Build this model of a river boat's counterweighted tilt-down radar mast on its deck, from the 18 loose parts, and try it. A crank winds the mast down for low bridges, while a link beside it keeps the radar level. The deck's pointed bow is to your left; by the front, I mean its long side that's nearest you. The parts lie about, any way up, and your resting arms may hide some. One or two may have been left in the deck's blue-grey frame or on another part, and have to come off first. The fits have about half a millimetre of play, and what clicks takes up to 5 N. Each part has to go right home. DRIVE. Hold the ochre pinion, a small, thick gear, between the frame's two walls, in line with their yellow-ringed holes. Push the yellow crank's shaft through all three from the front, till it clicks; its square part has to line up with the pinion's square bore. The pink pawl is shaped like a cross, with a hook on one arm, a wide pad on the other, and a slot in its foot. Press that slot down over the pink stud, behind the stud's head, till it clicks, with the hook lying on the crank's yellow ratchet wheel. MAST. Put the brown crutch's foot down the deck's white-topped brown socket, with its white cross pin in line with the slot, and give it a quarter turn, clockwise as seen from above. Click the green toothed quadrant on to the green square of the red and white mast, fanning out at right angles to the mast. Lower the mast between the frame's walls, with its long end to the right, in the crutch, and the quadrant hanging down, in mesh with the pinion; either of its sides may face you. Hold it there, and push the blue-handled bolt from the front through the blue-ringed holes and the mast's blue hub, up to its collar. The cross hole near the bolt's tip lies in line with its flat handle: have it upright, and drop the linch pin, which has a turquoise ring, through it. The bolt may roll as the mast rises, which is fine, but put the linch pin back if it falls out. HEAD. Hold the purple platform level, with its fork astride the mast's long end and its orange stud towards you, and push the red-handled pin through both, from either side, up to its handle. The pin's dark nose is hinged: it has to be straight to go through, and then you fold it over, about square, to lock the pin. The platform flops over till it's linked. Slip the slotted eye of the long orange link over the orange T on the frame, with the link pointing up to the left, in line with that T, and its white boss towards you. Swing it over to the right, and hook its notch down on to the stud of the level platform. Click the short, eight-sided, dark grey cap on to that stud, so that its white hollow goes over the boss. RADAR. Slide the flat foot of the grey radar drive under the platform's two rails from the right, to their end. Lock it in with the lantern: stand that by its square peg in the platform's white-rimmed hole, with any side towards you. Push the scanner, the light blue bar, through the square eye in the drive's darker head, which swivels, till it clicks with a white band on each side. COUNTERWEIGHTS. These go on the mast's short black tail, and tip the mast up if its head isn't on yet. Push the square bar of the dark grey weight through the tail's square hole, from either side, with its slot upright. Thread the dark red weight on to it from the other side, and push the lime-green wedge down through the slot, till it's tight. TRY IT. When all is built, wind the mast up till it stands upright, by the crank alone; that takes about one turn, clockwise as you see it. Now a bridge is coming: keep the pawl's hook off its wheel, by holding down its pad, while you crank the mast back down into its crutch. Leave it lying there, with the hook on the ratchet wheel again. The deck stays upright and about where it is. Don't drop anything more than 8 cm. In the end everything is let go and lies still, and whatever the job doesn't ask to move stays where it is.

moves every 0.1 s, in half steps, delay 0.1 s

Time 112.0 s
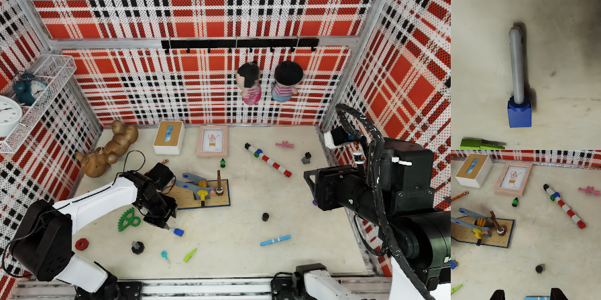C550 R551612325475563574597511523031 L453704335523597493541496591041

R551620596483516467500 L499502496
R524620592485500473500 L499502496
R492620584489480481500 L497502497
R469622575488468486500
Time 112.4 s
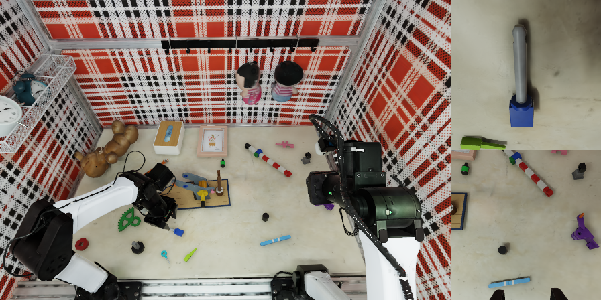C550 R559638335493578562599499513031 L453705334524597492540498591041

R449622563491458492500
R435620554489454496500
R436610542490458500500
R440600537491462502500
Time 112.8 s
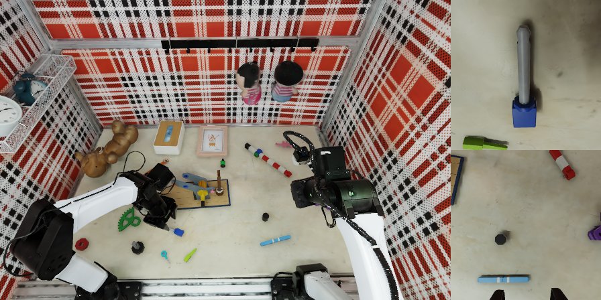C550 R552658340487585550595497531031 L453705334523597491540498591041

R452576532494472502500
R461560528494478502500
R472536526498484504500
R480524519500488503500
